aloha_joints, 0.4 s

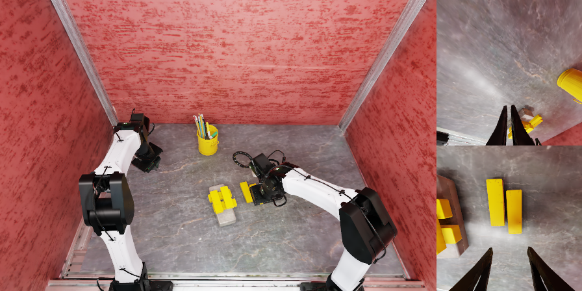R joints 35 103 72 -48 3 19, 306 -102 71, 19 6 -98, 28 -96 0, 51. L joints 3 112 98 -68 7 -53, 404 306 129, 13 -11 -99, 82 -55 17, 4. Camera -103 68 888, 63 -1 -78, 1 -100 1
[0.057, 1.960, 1.709, -1.184, 0.122, -0.933, 0.05, 0.612, 1.801, 1.258, -0.832, 0.047, 0.326, 0.57]

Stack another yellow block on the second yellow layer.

[0.057, 1.960, 1.709, -1.184, 0.122, -0.933, 0.04, 0.592, 1.779, 1.129, -0.635, 0.070, 0.279, 0.57]
